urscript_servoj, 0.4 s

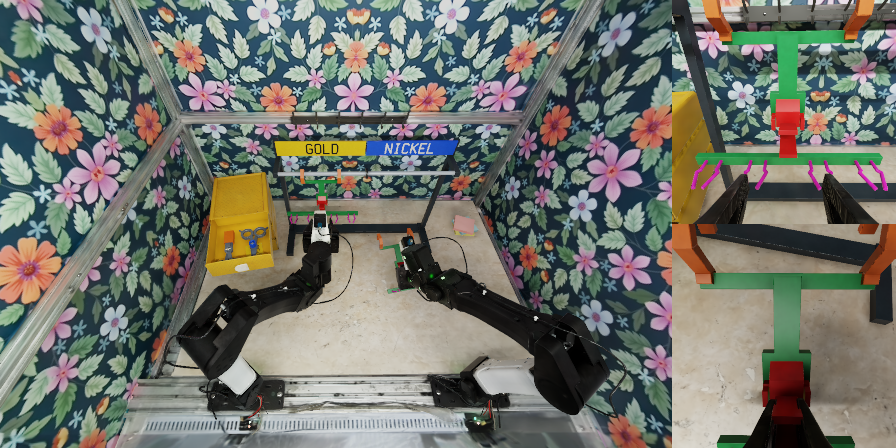R joints 32 77 46 -21 15 15, 320 -161 116, 64 8 -76, 18 -98 5, 16. L joints -40 92 46 45 -40 0, 413 104 246, 100 1 -1, 1 -100 -2, 50. Camera -117 68 886, 63 -1 -77, -1 -100 0
servoj([0.5564, 1.3376, 0.8074, -0.3721, 0.2699, 0.2681]) # right
rq_move(209) # right
servoj([-0.7008, 1.5982, 0.8042, 0.7875, -0.7066, 0.0081]) # left
rq_move(113) # left

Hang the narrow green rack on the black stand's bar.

servoj([0.6073, 1.2547, 0.6623, 0.1199, 0.4785, 0.2078]) # right
rq_move(252) # right
rq_move(110) # left
